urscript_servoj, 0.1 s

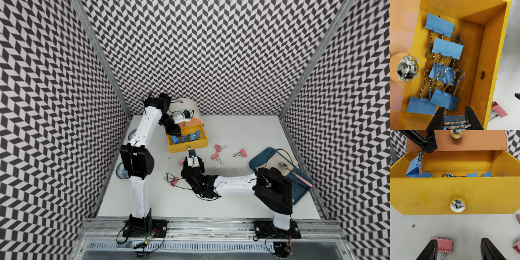R joints 69 111 65 17 53 23, 302 95 142, 93 20 -31, 21 -98 1, 46. L joints -10 123 131 -88 23 53, 420 163 204, 7 -42 -91, -91 -40 11, 20. Camera -103 64 880, 63 1 -78, 1 -100 -1
servoj([1.2002, 1.9426, 1.1408, 0.3006, 0.9262, 0.3967]) # right
rq_move(129) # right
servoj([-0.1807, 2.1415, 2.2837, -1.5368, 0.4022, 0.9245]) # left
rq_move(201) # left

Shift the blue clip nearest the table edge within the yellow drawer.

servoj([-0.2002, 2.0839, 2.2330, -1.4625, 0.3817, 0.6351]) # left
rq_move(243) # left
